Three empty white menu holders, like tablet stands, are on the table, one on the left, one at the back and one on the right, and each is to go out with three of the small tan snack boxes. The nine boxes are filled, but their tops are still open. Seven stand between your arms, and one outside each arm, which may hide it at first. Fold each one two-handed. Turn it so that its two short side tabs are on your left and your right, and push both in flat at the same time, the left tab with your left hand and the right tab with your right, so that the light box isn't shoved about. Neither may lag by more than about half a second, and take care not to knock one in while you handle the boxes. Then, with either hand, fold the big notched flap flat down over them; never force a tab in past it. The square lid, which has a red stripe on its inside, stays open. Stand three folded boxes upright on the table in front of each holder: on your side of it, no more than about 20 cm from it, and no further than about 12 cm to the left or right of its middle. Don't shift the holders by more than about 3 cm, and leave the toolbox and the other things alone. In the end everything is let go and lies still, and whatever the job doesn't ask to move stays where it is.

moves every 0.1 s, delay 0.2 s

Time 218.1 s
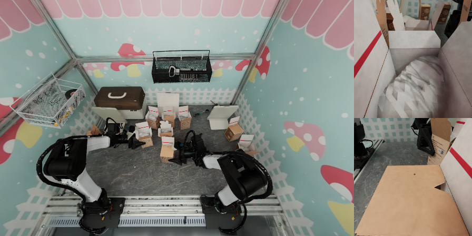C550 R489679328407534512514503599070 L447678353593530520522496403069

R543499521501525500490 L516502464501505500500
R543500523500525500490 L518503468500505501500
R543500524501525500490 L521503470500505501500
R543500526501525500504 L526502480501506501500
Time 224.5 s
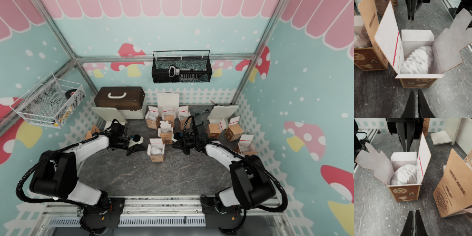C550 R492670335413548508509499600002 L452674333587550499500498400002

R490516497495497496500
R493515498495498496500
R493514499496498496500
R494515499496498496500
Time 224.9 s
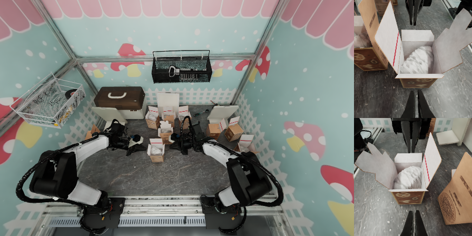C550 R488671334413549504504499600002 L452674333587550499500498400002

R494517499496498496500
R497517498495499496500
R499516498495500496500
R501514499496501496500
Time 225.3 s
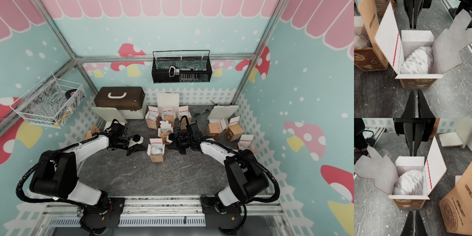C550 R485671334413549501500499600002 L452673333587550499500497400002

R502514500496501496500
R502514500496501496500
R502514500496501496500
R502513499496502496500
R502509499497501497500
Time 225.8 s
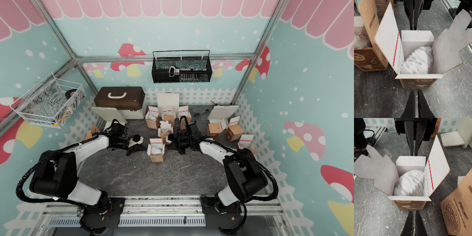C550 R485672334413549500500499600002 L452673333587550499500497400002

R501505500
R501503500
hold
hold
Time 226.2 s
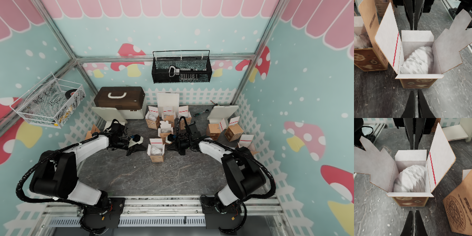C550 R485675334414552499500503600002 L452673333587550499500498400002

hold
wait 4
R497501498501503500500 L502503497
R494502496501505499500 L505506493499499500500
R488493498502504500500 L509501494
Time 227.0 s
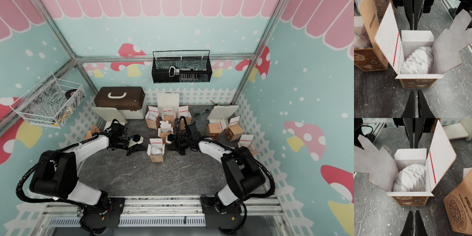C550 R485675334415552499501503600002 L452673333587550499500498400002

R485482501503503502500 L511494497500498501500
R486476503503502502500 L511482505504498500500
R488475503502502502500 L510475509506498500500
R492483499501501502500 L505482506503498501500
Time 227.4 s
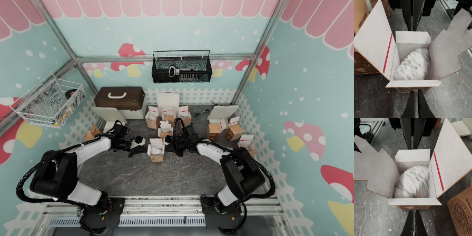C550 R482675333416554500502503600002 L455674331587549496498496400002

R496493494499499501500 L502489501501498502500
R498497494 L499495499
R499497495 L498496498
R492493500500501502500 L503494503501497502500
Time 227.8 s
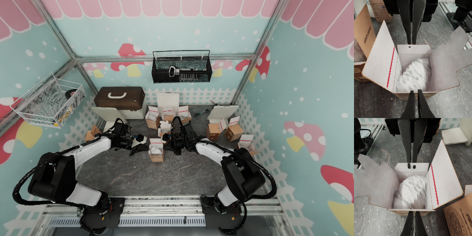C550 R479672333415553501502501600002 L458671332588548497498498400002

R485490504502501503500 L509491507503496502500
R480490505502501503500 L513493506503497502500
R478491506503501503500 L515494504504497501500
R484501503501501502500 L510502502502497502500
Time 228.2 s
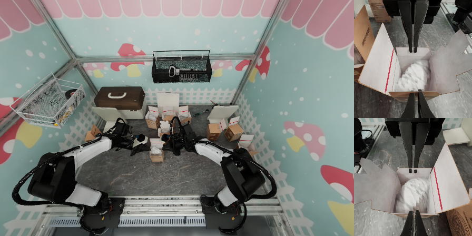C550 R477671333415552500501501600002 L460670331587549496498497400002

R491510499 L505510499501497502500
R498522496497502499500 L499519497498497503500
R503532492495502497500 L497526496496497504500
R503515493495501497500 L497508498497498504500
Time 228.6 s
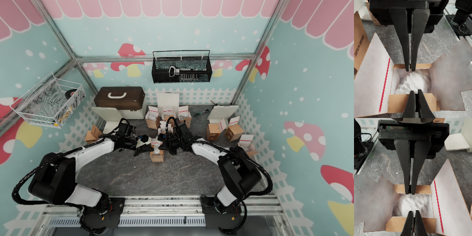C550 R472671333414551501500499600002 L464671330587548496497497400002

R502492496496500499500 L496493499497498504500
R510486496496500499500 L488487498497499504500
R516480495498498500500 L481481499499500502500
R527487494499499501500 L473486493500499501500
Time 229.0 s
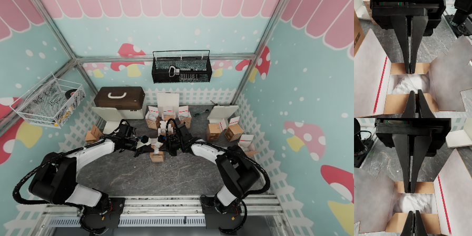C550 R473673332415552499500502600002 L464672330588548495497496400002

R536494495499501501500 L467493486499499501500
R538496501500509501540 L471496472498499501500
R537498504500516500540 L475499461497498501500
R533495504501521500540 L488498457499497502500
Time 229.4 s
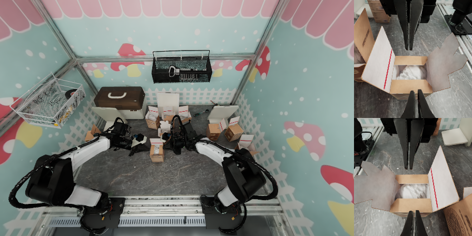C550 R480670333415553501503503600011 L457668330587549496498495400002

R531491508503526501540 L498495461503496502500
R531493509503529501540 L513493473505496502500
R532495510502531501524 L524495483504495502500
R532496512502532501509 L531493503504496501500
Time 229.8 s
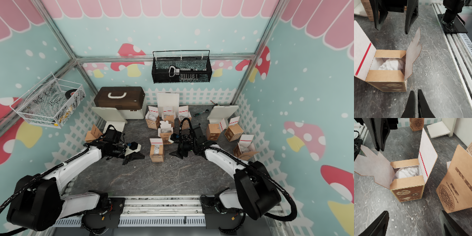C550 R491670333418554517522502598076 L453667316587549497499496400002

R533497513502533502500 L533490518504496500500
R533497512502533502500 L525490536503496500500
R533498511502534502500 L519490547504497499500
R533498510502533502500 L510493554504497499500
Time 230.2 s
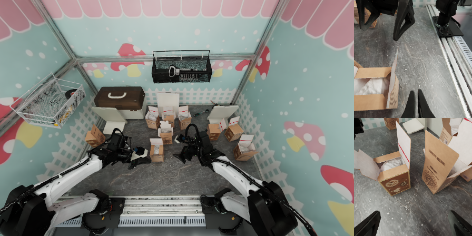C550 R500670333426554540548500588092 L463666312587549495495498400002

R533499509502533502500 L503498553503497500500
R525499508501525502500 L498498539503497500500
R527502506501526502500 L497508528503498500500
R531505504500528501500 L496518518503499499500
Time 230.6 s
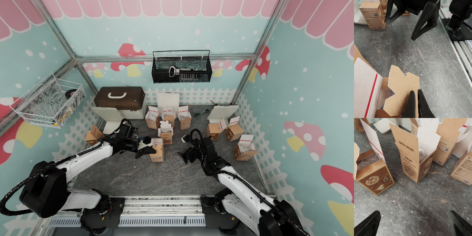C550 R509669335441554560571498571092 L468666327587549496497497400002

R536507502500531501500 L495524513502499500500
R538505503500532501500 L494526509501498500500
R540504503501533501500 L494521501499498501500
R540505502501533501500 L493522497497498503500
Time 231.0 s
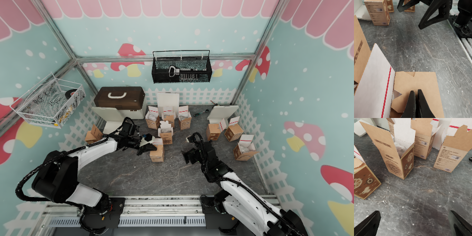C550 R516670335457554572585498553092 L468671332587549496497497400002

R539505501502532501500 L493506496496498504500
R537505501502531501500 L492491495497499505500
R532504501502526501500 L492485496497499505500
R533502501503527501500 L481487490498499504500
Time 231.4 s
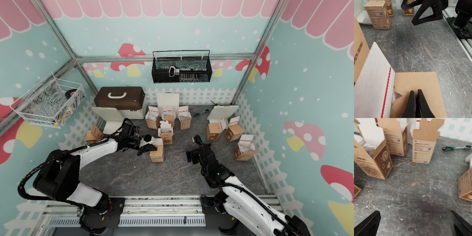C550 R525670335478554581596496529092 L468671331589546495496497400002

R534500501503529501500 L470491485500499502500
R534496502504530502500 L466499488500498498518
R535492503505532502500 L470505491499499495518
R535489503506532502500 L477508494499500492540
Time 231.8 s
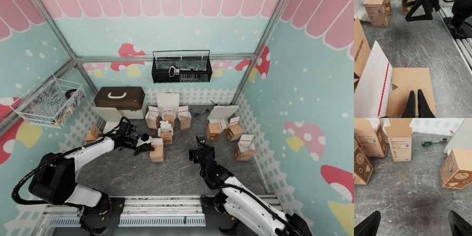C550 R533672335497554584600495507092 L463668330588548495497495400006

R535488501507532502500 L481507498500500490540
R537492499507532501500 L486509500501500490540
R539495497506533500500 L489510501502500491540
R540495497506533500500 L493507501503500493528
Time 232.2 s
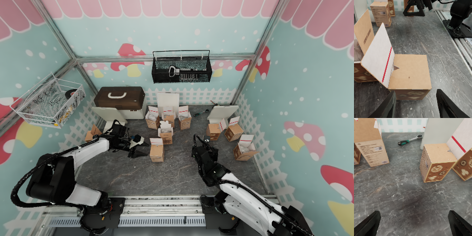C550 R541671336520553582598494480092 L455670330591541496498495400059

R540495496506533500500 L495504502503500494511
R540494495507532499500 L496502502503499495500
R539494494506532498500 L496503502503499495500
R538494494506531497500 L496505502502499496500
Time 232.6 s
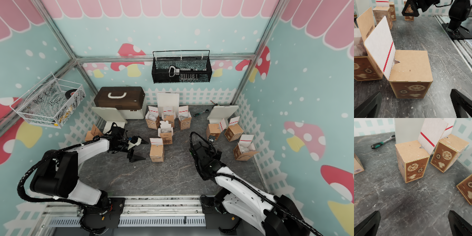C550 R550672335542553574589493454092 L454673330594535496498496400093

R537494493506530497500 L495505503501499497500
R537494492506530496500 L496505502
R537494491506529496500 L496504501
R536494491505529495500 L496503500
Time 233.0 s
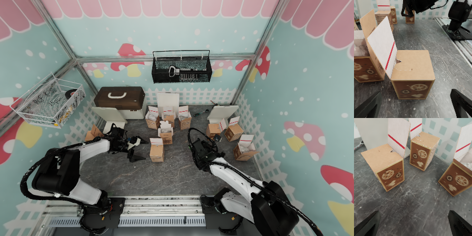C550 R559672335561552560573492432092 L453674331595532497498498400093

R536494491505528495500 L496503499
R535494491504528494500 L496503499
R535494490504527494500 L496502499
R534495490503527494500 L496502499
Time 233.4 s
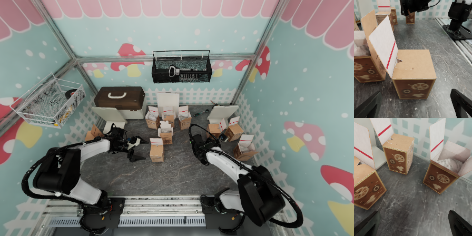C550 R568673335576551541551493415092 L453674331595531497497499400093

R534495489502527494500 L497502499
R533496490502526494500 L499502498
R531497489501523494500 L500501498
R525497489500518495500
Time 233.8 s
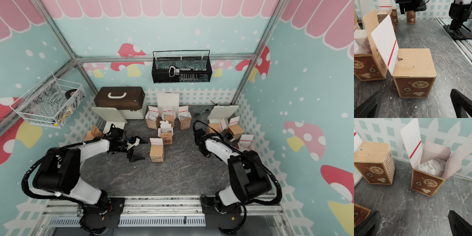C550 R576674334584550519526494404092 L452674331595531498498499400093

R520498491501514496500
R515500494502511498500
R512502495502509499500
R511503495501508499500
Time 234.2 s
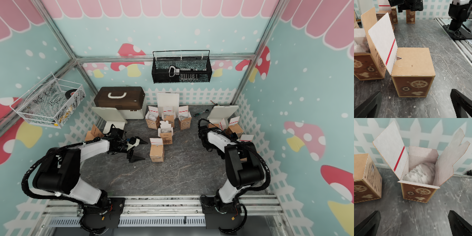C550 R583674334587550504507496400092 L452675331595531498498498400093

R510504496500507500500
R510504497500507500500
R510504497501507500500
R508503496501506499500
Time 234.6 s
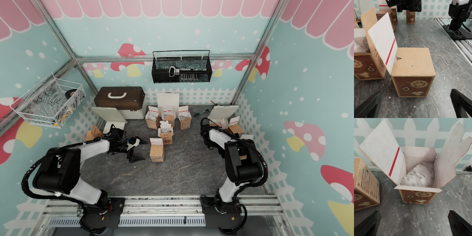C550 R586676334586551499500499400092 L452675331595531498498498400093

R506501495500504498500
R504500495499502498500
R504499495
R504499495499502498500
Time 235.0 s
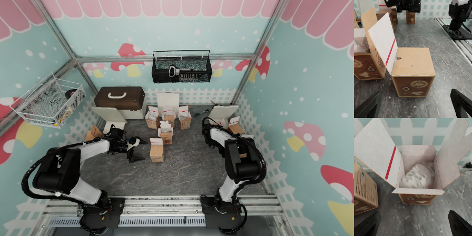C550 R587677335585553496496500400092 L452675331595531498498498400093

R504499495499502498500
R503499496
R502498496
R502498497
R502498498
